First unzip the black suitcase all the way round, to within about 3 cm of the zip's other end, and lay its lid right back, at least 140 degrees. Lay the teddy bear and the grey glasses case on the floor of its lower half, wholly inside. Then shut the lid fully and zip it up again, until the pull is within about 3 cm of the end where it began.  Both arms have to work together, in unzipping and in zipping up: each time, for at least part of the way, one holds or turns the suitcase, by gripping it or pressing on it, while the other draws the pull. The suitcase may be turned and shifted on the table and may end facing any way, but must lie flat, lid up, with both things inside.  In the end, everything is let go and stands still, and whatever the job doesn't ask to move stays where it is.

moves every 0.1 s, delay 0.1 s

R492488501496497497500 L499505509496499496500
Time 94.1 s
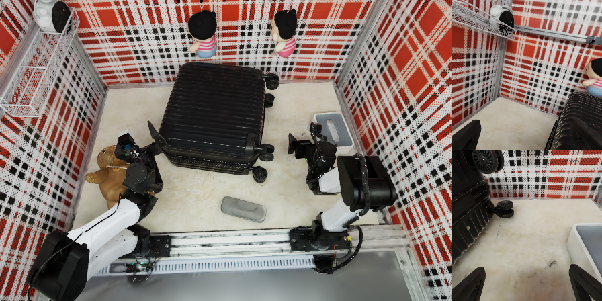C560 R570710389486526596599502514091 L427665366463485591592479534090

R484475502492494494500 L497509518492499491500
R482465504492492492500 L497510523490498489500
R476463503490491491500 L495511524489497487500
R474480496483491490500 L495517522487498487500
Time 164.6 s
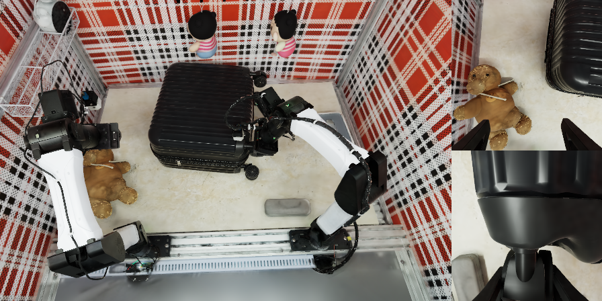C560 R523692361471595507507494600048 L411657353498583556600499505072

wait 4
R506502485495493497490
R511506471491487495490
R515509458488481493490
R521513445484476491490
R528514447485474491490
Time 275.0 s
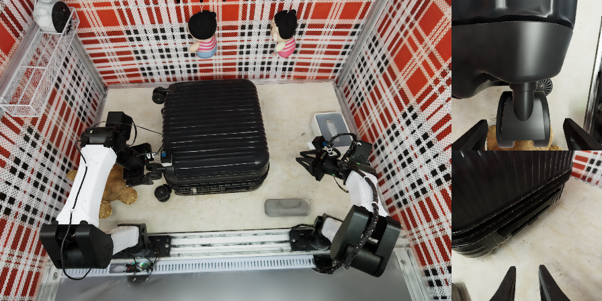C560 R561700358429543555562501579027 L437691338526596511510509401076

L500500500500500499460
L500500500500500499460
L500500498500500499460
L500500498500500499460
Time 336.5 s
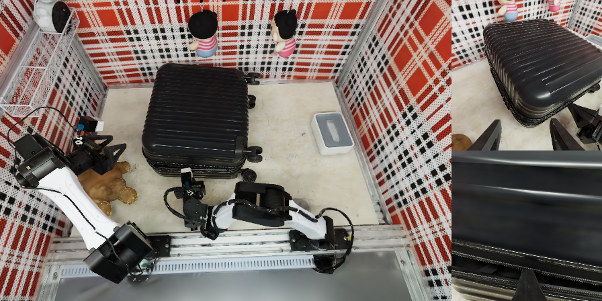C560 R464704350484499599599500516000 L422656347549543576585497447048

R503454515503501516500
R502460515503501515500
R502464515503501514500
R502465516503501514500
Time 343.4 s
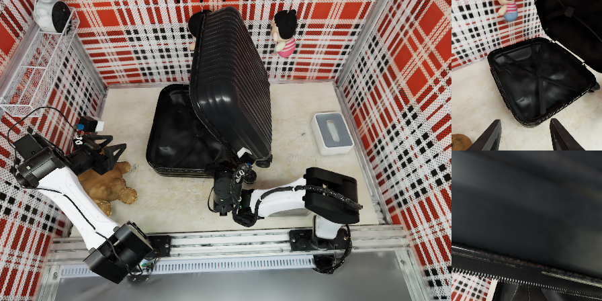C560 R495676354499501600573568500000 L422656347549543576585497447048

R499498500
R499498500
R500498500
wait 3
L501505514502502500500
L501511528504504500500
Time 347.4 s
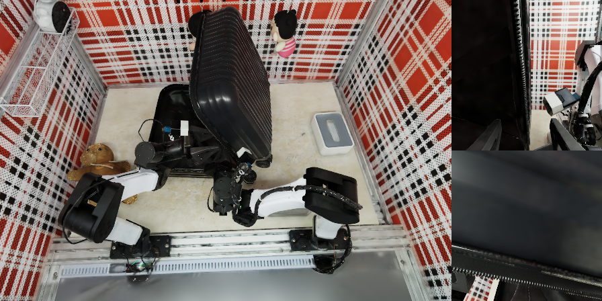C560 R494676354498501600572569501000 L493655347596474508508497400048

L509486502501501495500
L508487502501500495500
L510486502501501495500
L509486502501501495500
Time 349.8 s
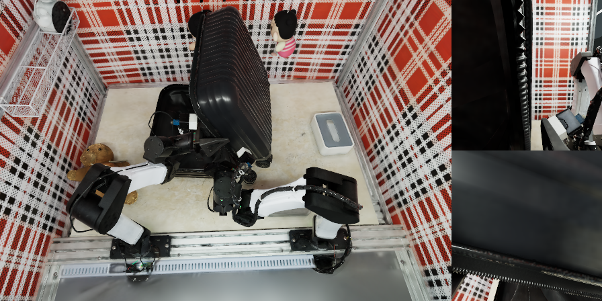C560 R494676354498501600572569501000 L499650348595469502501498400027

L500500499500500500488
L500500499500500500489
L500500499500500500491
L500500498501501500493
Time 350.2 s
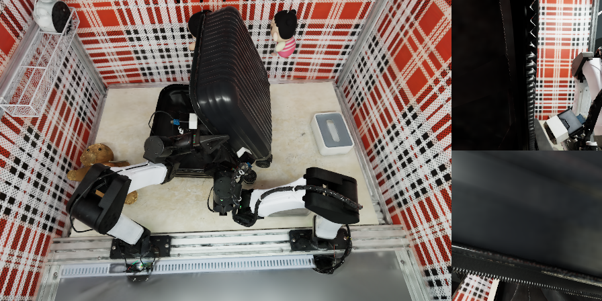C560 R494676354498501600572569501000 L499650348595469503502497400010

L499500495502502500495
L500500495502502501495
L499499495502502500495
L499499496502502500495
L499499496501502500504
L499499496
L499499496
L499499496
L499499496
L499499496
L499499496
L499499496
R498498498500496493500 L499499496
R497496496499492486500 L499499496
R496496494499488479500 L499499496
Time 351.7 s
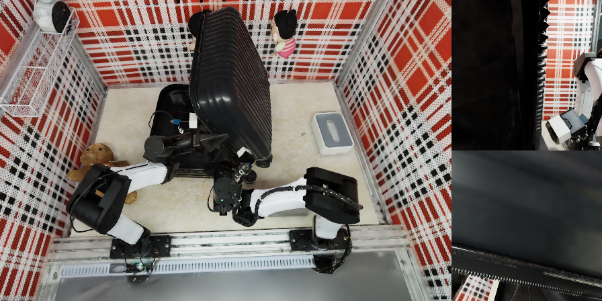C560 R494675354497501600573569501000 L499650349595469504503496400006

R495499492498485474500 L500499496
R496502491498485472500 L499499496
R496504490498485471500 L499499496
R497506489499485471500 L499499496
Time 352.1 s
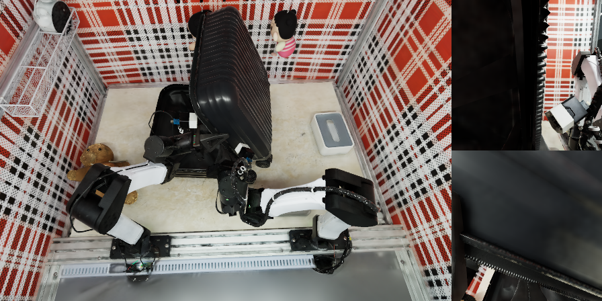C560 R494673352484504599583554512000 L499650349595469504503496400006

R497509489499485470500 L499499496
R498513487500484470500 L499499496
R497515486500484469500 L500499496
R498518484500483469500 L499499496
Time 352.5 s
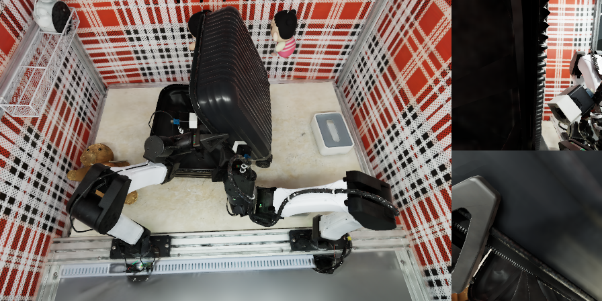C560 R495672349472509596591535523000 L499650349595469504503496400006

R497519483500482469500 L499499496
R497521480499481470500 L499499496
R495522477498480471500 L499499496
R493524473497478472500 L499499496
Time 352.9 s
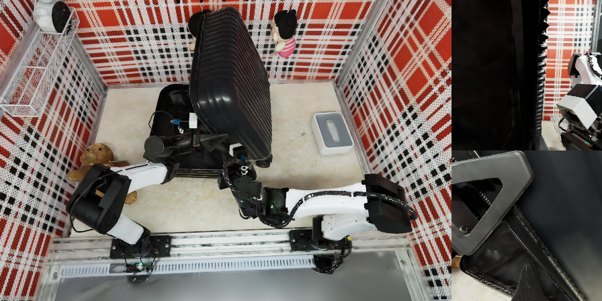C560 R496674345460516590592514538000 L499650349595469504503496400006

R493526470497477473500 L500499496
R494528467496477475500 L499499496
R495529465495477476500 L499499496
R498530463494476476500 L499499496
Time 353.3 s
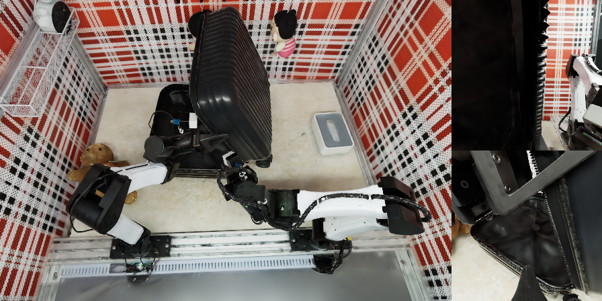C560 R495677337447528580583497556000 L499650349595469504503496400006

R501530463494476476500 L499499496
R504528462494477477500 L499499496
R507527461494477478500 L499499496
R510525460493477479500 L499499496
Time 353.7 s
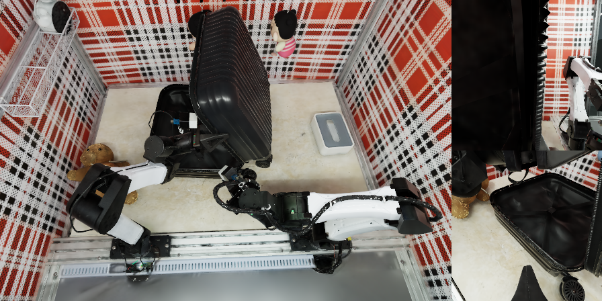C560 R496684326438543565567487573000 L499650349595469504503496400006

R513523460493477480500 L499499496
R517521460493477480500 L500499496
R519519460493477480500 L499499496
R523518460493477480500 L499499496
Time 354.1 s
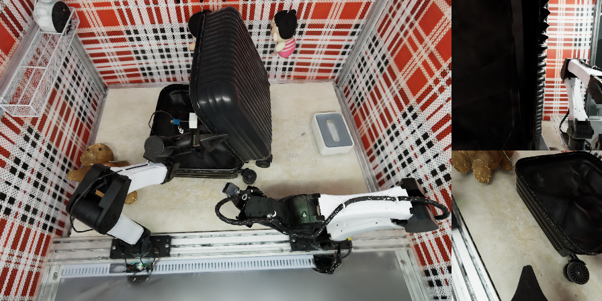C560 R501690315435559548547482586000 L499650349595469504503496400006

R526518460492477480500 L499499496
R531518461492477480500 L499499496
R534518462492478480500 L500499496
R526513472494483485500 L499499496
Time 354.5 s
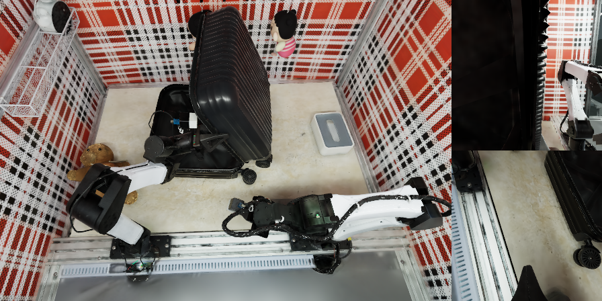C560 R509694304438573529525483595000 L499650349595469504503496400006

R528512473494484485500 L499499496
R531511473493483485500 L499499496
R526508476494485487500 L499499496
R530507476494485487500 L500499496
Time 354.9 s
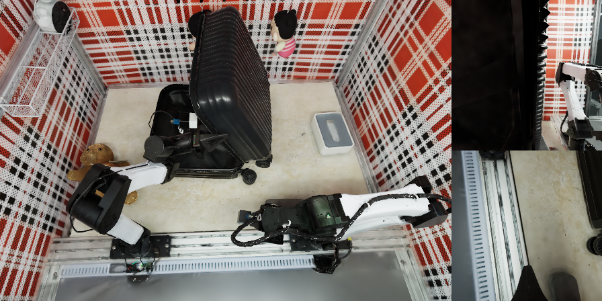C560 R518698297445582516509487599000 L499650349595469504503496400006

R531507477494485487500 L499499496
R532507477494485487500 L499499496
R523504484496489490500 L499499496
R520503486496491491500 L499499496
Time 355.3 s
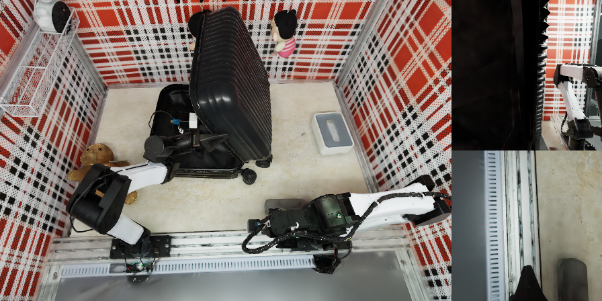C560 R527699292452587505496492600000 L499650349595469504503496400006

R518502488497491491500 L499499496
R518501488497491492500 L499499496
R516500489497492493500 L500499496
R514501491497493494500 L499499496
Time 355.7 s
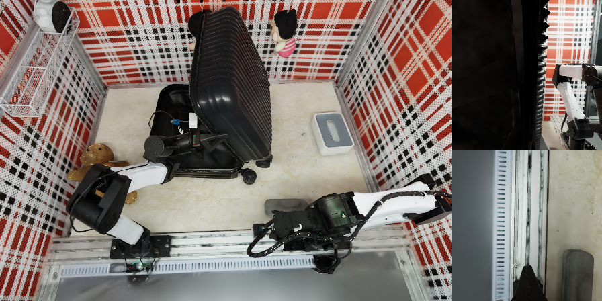C560 R532700289458591500490496599000 L499650349595469504503496400006

R512501492497493495500 L499499496
R511500492498494495500 L499499496
R511500492498494495500 L499499496
R511500492498494495500 L500499496
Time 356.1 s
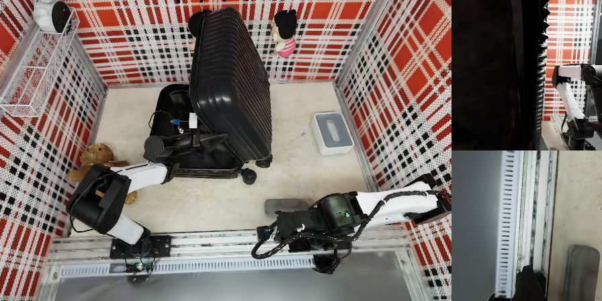C560 R535700288461592496486498599000 L499650349595469504503496400006

R508499494498495496500 L499499496
R505498495499496497500 L499499496
R503498496499496498500 L499499496
R501498496500497498500 L499499496
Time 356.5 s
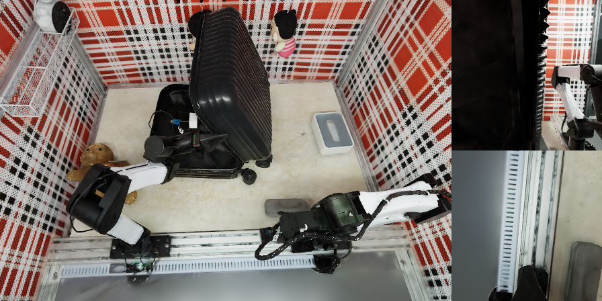C560 R538700287462592494484500599000 L499650349595469504503496400006

R501498497500497498500 L499499496
R501498497500497498500 L499499496
R500499498 L500499496
L499499496
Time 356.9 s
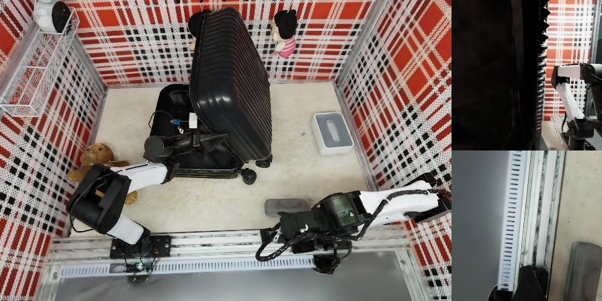C560 R538700286463593493482500598000 L499650349595469504503496400006

L499499496
L499499496
L499499496
L499499496
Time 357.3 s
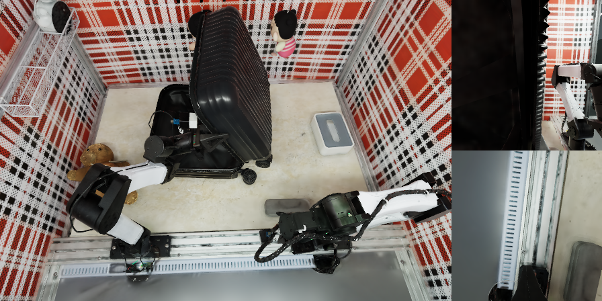C560 R538700286464593493481500598000 L499650349595469504503496400006

L506497495501505501500
L513495494501508503500
L525492493501508505500
L534490493501507506500
L543491492500505508500
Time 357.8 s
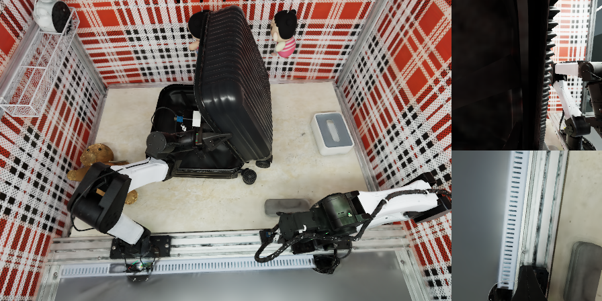C560 R538700286464593493481500598000 L503649349596472500499498400006

L548493492500503509500
L540496493499502508500
L541499493499501509500
L543501493499501510500
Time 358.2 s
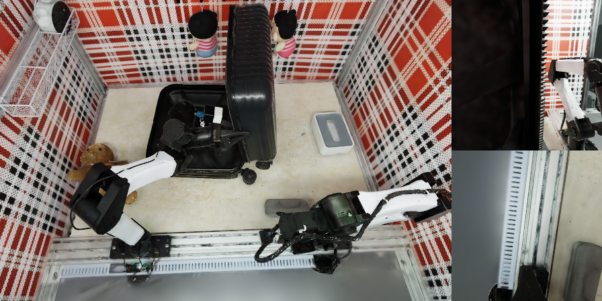C560 R538700286464593493481500598000 L515647348598479497497499400006

L541502493499501509500
L543506493499502509500
L545508492499502510500
L540509493499502509500
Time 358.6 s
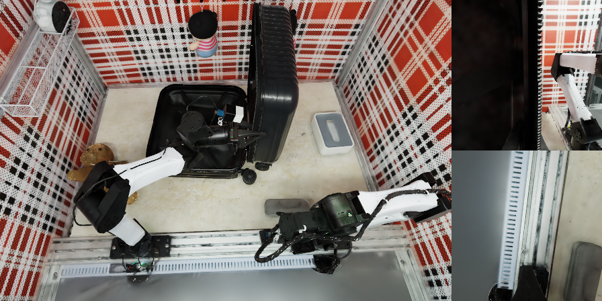C560 R538700286464593493481500598000 L527647348599487498498500400006

L541512492499502509500
L542515492499502509500
L538514493499502508500
L539518493499502509500
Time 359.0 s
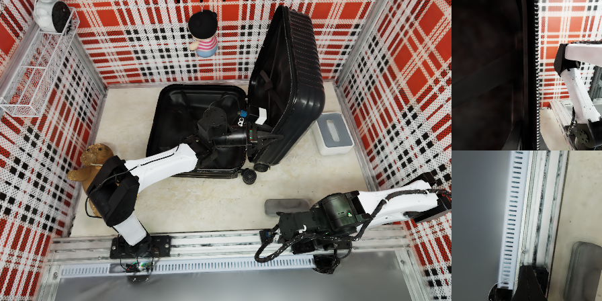C560 R538700286464593493481500598000 L539650347600496498498501400006

L539520492499502509500
L534519493499502508500
L535523493499502510500
L535525492499502513500
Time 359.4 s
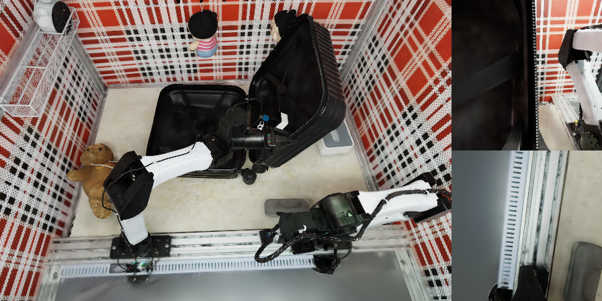C560 R538700286464593493481500598000 L550656347600505499499501400006

L530523493499503512500
L530527493499502515500
L529529493499502518500
L524525493499502516500
